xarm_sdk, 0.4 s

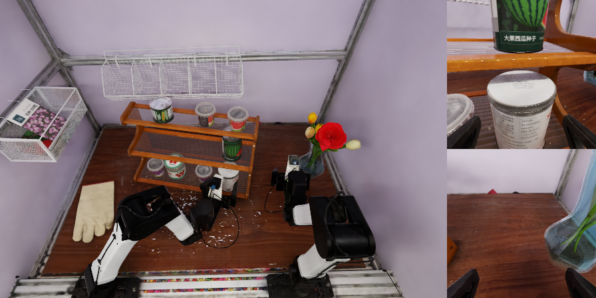R 383 -331 105, 93 -16 -34, -15 -99 7, 92. L 344 -76 96, 92 -40 -3, -40 -92 2, 92. Camera -143 -65 871, 65 -1 -76, -2 -100 0
right.set_servo_cartesian([383.4, -331.1, 104.9, 169.1, -69.6, 1.5])
right.set_gripper_position(850)
left.set_servo_cartesian([343.7, -75.5, 96.5, 150.6, -88.0, 6.1])
left.set_gripper_position(845)

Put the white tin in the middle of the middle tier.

right.set_servo_cartesian([383.4, -331.2, 105.1, 169.1, -69.6, 1.5])
left.set_servo_cartesian([378.0, -93.4, 88.6, 183.2, -86.7, -27.2])
left.set_gripper_position(850)
